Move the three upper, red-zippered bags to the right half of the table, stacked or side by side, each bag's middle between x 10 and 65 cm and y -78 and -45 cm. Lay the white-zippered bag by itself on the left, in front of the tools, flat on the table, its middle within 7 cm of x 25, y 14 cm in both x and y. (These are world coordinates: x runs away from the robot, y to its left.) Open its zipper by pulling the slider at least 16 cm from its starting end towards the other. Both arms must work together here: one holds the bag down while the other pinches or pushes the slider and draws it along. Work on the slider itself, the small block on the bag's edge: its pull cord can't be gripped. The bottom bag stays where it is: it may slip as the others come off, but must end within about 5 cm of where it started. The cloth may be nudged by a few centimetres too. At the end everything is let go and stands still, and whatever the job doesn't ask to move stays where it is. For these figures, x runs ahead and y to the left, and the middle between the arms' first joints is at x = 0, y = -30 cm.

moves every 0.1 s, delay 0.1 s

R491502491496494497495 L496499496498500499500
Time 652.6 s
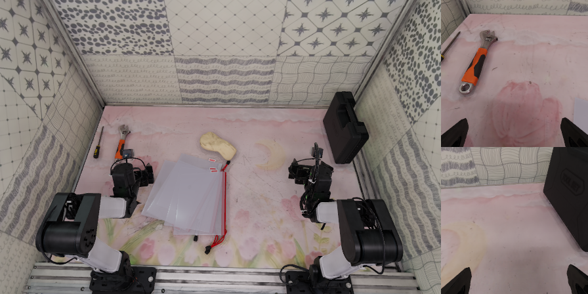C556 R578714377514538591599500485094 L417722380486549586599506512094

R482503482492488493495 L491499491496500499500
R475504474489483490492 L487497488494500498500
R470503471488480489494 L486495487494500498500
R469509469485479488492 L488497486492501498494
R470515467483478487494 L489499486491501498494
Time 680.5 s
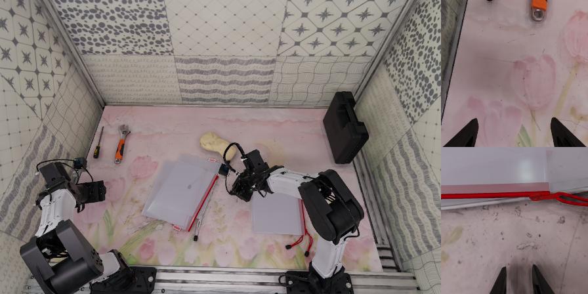C556 R507733359449583522544504590024 L386716352495587548599499513074

R476493520506503507500
R478494518506502506500
R480494518506502506500
R480493518506502506500
R480495517506502505500
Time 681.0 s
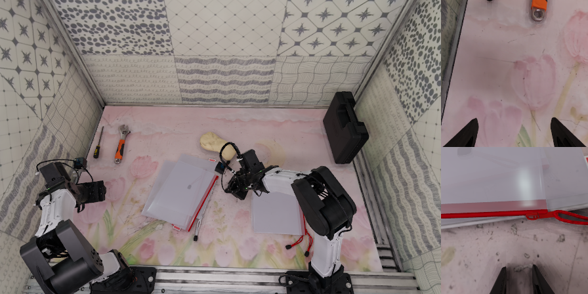C556 R504735362447581524545504589024 L386716352495587548599499513074

R482495515505502505500
R485495513505502504500
R488496511504502503500
R490496510504501503500
R490496510504501502500
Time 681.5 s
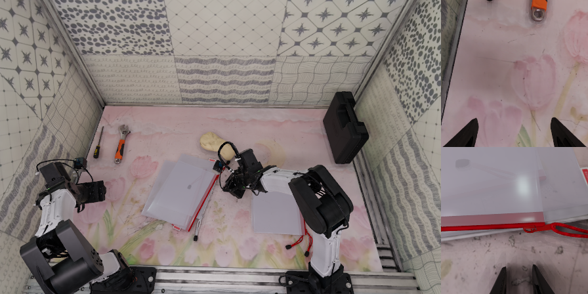C556 R502735363445580525546504589024 L386716352495587548599499513074

R490496510504501502500
R491496509504501502500
R495496507503501501500
R498496505
R499496504
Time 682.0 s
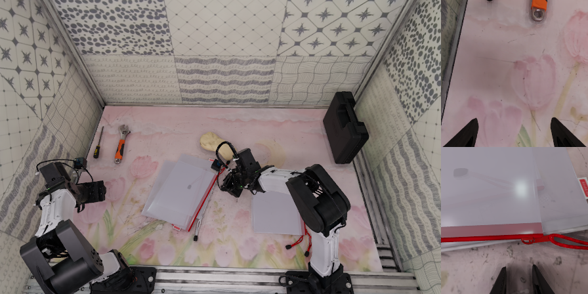C556 R499735365444579527546502589024 L386716352495587548599499513074

R499497503
R499498501
hold
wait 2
R498500503500497501500
R497502507500495501500
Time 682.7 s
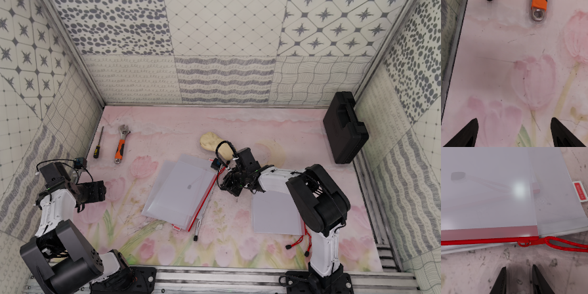C556 R499734366444578528547501589024 L386716352495587548599499513074

R495502507500495500500
R495504503499496500500
R496504500498497499500
R496504498497497500500
R495504498497498500500
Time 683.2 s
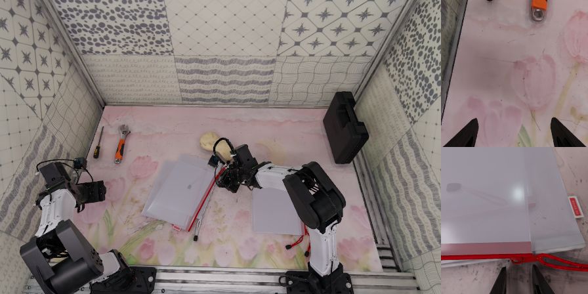C556 R496733370443577528544500590024 L386716352495587548599499513074

R495504498497498499500
R495504497497498499500
R496504496498498499500
R498505495498498499489
R499505495498499499489
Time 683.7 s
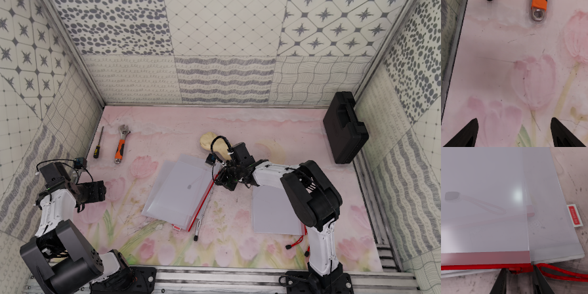C556 R494733371443577528543500590019 L386716352495587548599499513074

R499505496498499499489
R499505497498499499494
R500504497
R501504497
R501500497
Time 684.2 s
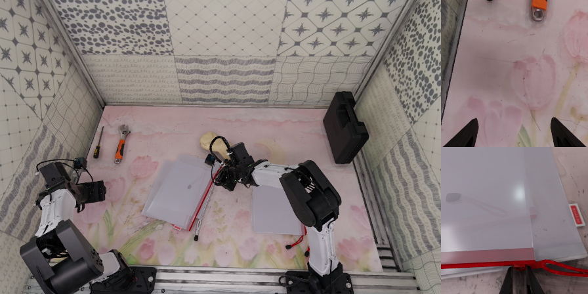C556 R494733371442577528543500590011 L386716352495587548599499513074

R501497497497499499505
R501487497
R501478497
R501479497
R501481497
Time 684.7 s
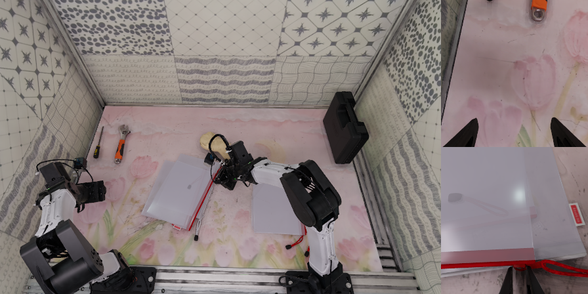C556 R494732370444579525543502590011 L386716352495587548599499513074

R500483498
R499484499
R499484499502499502500
R499484499502499502500
R499485500502500502500
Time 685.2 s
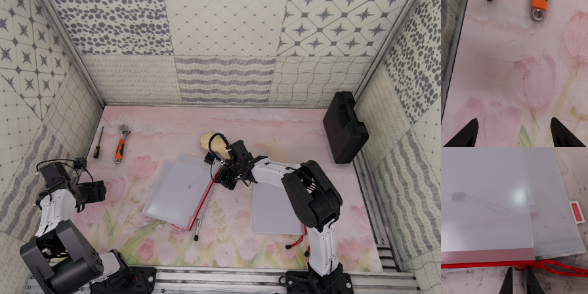C556 R494730370444579525543502590011 L386716352495587548599499513074

R499490500
R499497499
R500502499
R500502498
R499502499
R500502499
R500502499
R500502499
R500502499
R500502499
R500502499
R515502498500499500500
R530502497500498500500
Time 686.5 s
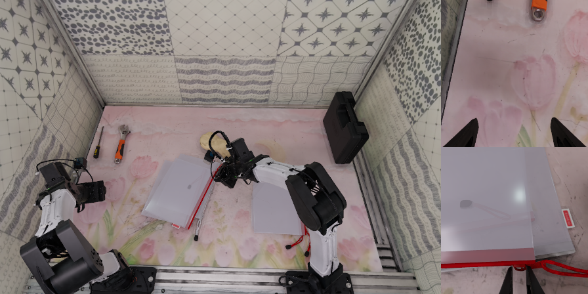C556 R494727370443578526543502590011 L386716352495587548599499513074

R542501495500497500500
R548496499502497501500
R546493499503496501500
R543495495502494501500
R543498493501493500500
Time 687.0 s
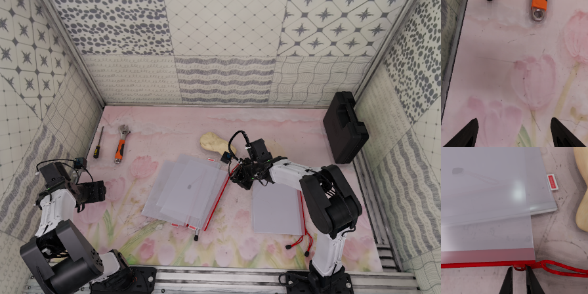C556 R511727368442578525543502590011 L386716352495587548599499513074

R545500491501493500500
R545500489500493500500
R545500488500493500500
R544500488500493500500
R543501487500492500500
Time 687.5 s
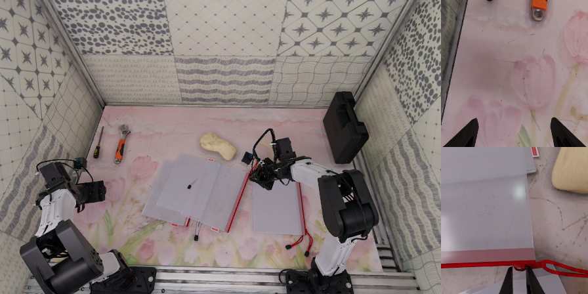C556 R530727367441577524540501592011 L386716352495587548599499513074

R544501486499492500500
R543501484499492500500
R543501484499492501500
R542499484499492501500
R541498485499492501500
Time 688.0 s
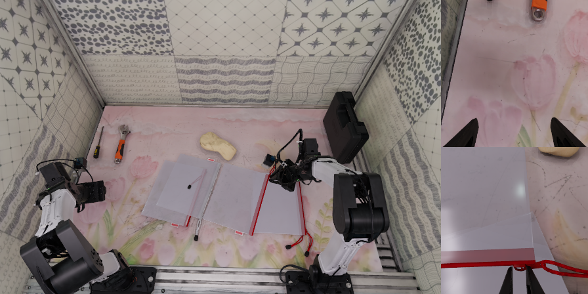C556 R548727365441578523537501593011 L386716352495587548599499513074

R540497486499492501500
R540498487499492502500
R540501485497492502500
R539505483495492502500
R538507482495492503500
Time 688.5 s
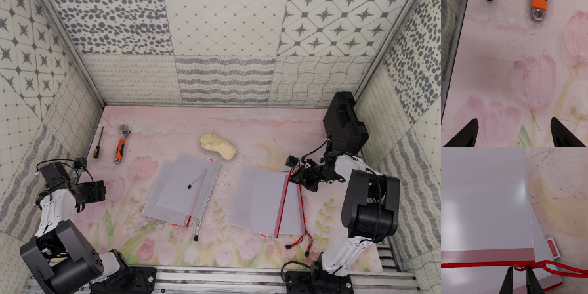C556 R567725363441578523533497594011 L386716352495587548599499513074

R538507481495492503500
R535507481495492503500
R523516482495493504500
R511525483494494504500
R501522483493495504514
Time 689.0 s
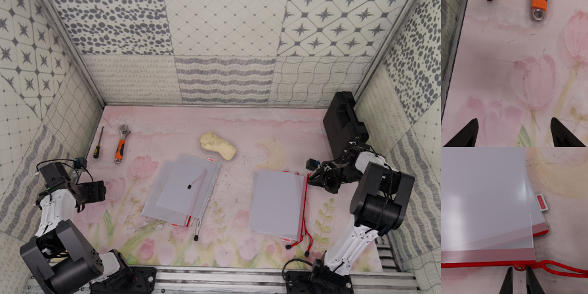C556 R581728361440578521528496596011 L386716352495587548599499513074

R498514485494497503513
R502506487495498503508
R505503487495499503500
R506484486495499503500
R504466487494499503500
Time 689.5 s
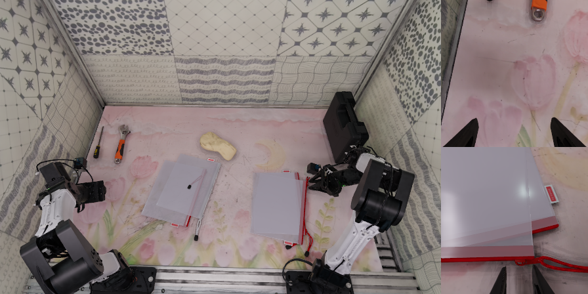C556 R583730360439577519526497596023 L386716352495587548599499513074

R501469488494499503500
R498477487495499502500
R497490484494500503500
R497498485493500503500
R498499486494500502500
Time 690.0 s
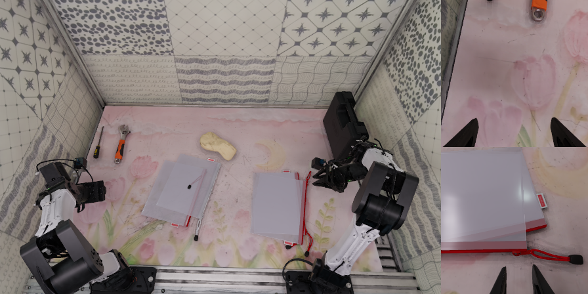C556 R583722360439577519526497597023 L386716352495587548599499513074

R498499487495500502500
R499499489496500502500
R499500492497499501500
R499500494
R499500496
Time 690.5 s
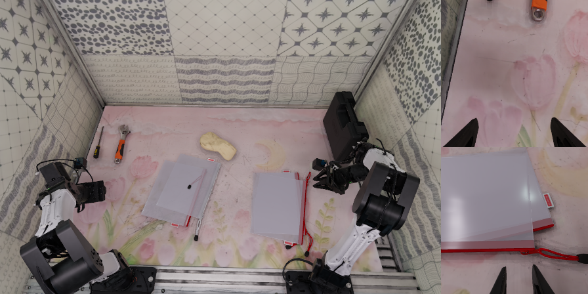C556 R583722358437576516526501597023 L386716352495587548599499513074

hold
hold
hold
hold
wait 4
R486500497500501502500
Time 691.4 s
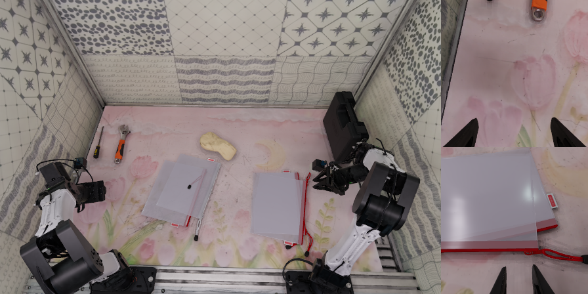C556 R583722357437576515525502597023 L386716352495587548599499513074

R471499492501501503500
R460497490502502505500
R465495498503502505500
R466494502504504506500
R464496502504504507500
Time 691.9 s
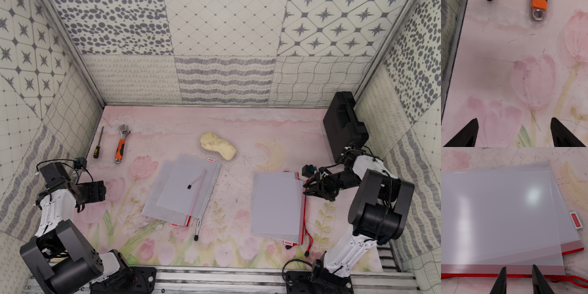C556 R571722352436575514524503597023 L386716352495587548599499513074

R457496497503505507500
R464494502504504507500
R465494504504505507500
R463495504504505508500
R457496499503504508500
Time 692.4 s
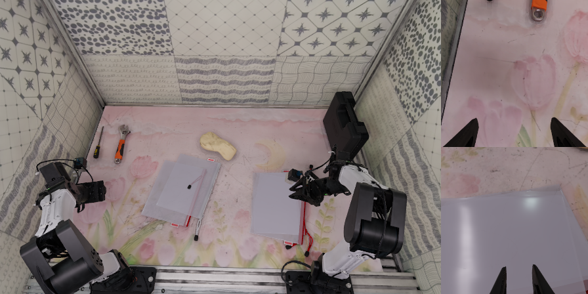C556 R557722347433572516526503596023 L386716352495587548599499513074

R463494502503503508500
R464494505504505508500
R462495504504505508500
R456496499504505509500
R463494504504504508500
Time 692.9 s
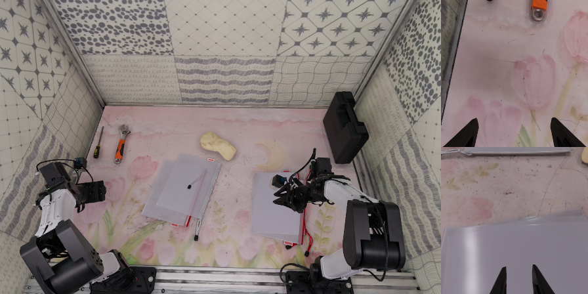C556 R541723342430569517527503596023 L386716352495587548599499513074

R464494506504505508500
R462496506504505508500
R456498502505504508500
R465496505505505506500
R465495509506506506500
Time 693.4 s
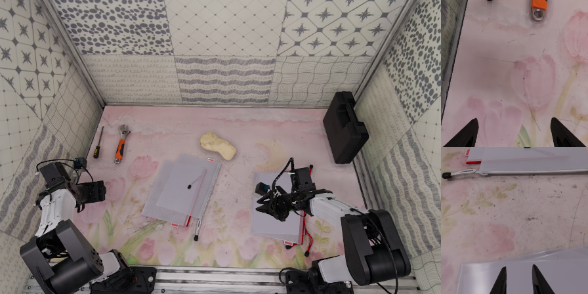C556 R526725336426565516526506596023 L386716352495587548599499513074

R462496510506507507500
R456498505506506507500
R464498507505506507500
R464499509505506507500
R461500508506507508500
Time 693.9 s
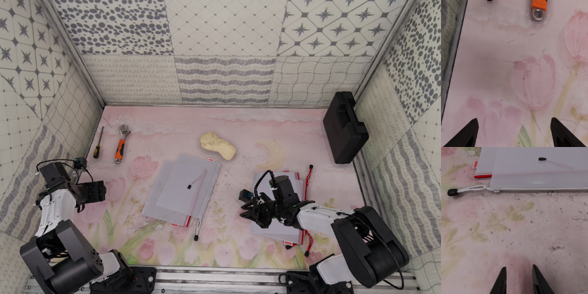C556 R514727334424562520529505596023 L386716352495587548599499513074

R454501503506506508500
R462499505506506508500
R462495508506507509500
R462494509507507509500
R461496505506505509500
